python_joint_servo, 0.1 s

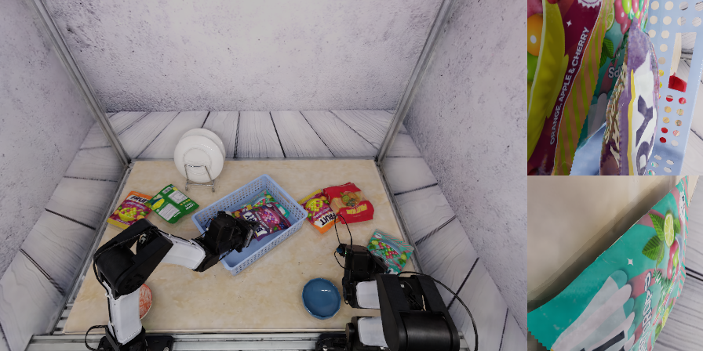R joints -2 78 5 28 40 -58, 231 -421 29, 51 -67 -54, 34 -42 84, 46. L joints -41 111 45 40 4 -89, 358 -21 66, 63 -63 -46, 32 -32 89, 20. Camera -134 -54 893, 66 0 -75, -1 -100 -1
right.servo_j([-0.038, 1.368, 0.082, 0.490, 0.697, -1.010])
right.gripper.move(0.046)
left.servo_j([-0.717, 1.943, 0.779, 0.690, 0.062, -1.556])
left.gripper.move(0.020)

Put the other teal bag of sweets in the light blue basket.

right.servo_j([-0.087, 1.421, 0.090, 0.571, 0.626, -1.083])
left.servo_j([-0.725, 1.967, 0.783, 0.729, 0.051, -1.568])
left.gripper.move(0.000)
